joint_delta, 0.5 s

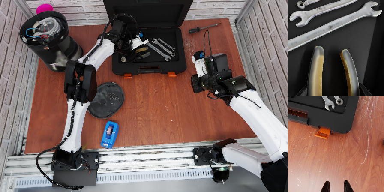R joints 16 70 53 -39 0 0, 306 -217 165, 53 16 -83, 28 -96 0, 18. L joints -20 147 124 -39 31 41, 526 19 35, 19 -62 -76, -94 -33 4, 60. Camera -21 19 856, 35 -2 -94, -4 -100 1

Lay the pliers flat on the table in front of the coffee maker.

R500500500500500500501 L500472520521512504459
